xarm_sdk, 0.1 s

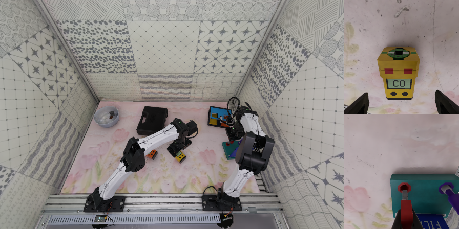R 328 -419 92, 0 0 -100, 7 -100 0, 11. L 261 -92 70, -5 -3 -100, 65 -76 -1, 92. Camera -106 -40 878, 63 -1 -78, -1 -100 1
right.set_servo_cartesian([327.6, -419.2, 91.7, -180.0, 0.3, 4.1])
right.set_gripper_position(104)
left.set_servo_cartesian([261.2, -92.1, 70.3, -179.4, 3.3, 40.4])
left.set_gripper_position(836)

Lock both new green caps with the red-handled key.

right.set_servo_cartesian([327.7, -419.2, 91.7, -180.0, 0.3, 4.1])
right.set_gripper_position(0)
left.set_servo_cartesian([261.9, -89.7, 69.7, -178.9, 3.3, 40.4])
left.set_gripper_position(843)
